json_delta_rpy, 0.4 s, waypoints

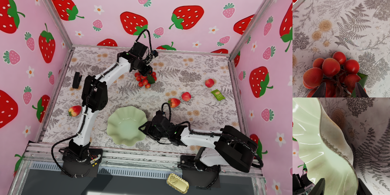R 138 -2 59, 20 71 -68, -20 -65 -73, 46. L 501 -6 107, 36 -44 -83, -77 -64 0, 43. Camera -137 -30 959, 47 3 -88, 7 -100 1

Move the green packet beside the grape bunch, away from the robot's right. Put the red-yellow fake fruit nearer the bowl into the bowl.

{"right": {"position": {"x": -1.1, "y": -1.8, "z": -1.6}, "rotation": {"roll": -0.2, "pitch": 0.3, "yaw": -0.5}, "grip": 1.00}, "left": {"position": {"x": 0.5, "y": -1.7, "z": 2.5}, "rotation": {"roll": -0.4, "pitch": -0.3, "yaw": -0.1}, "grip": 1.00}}
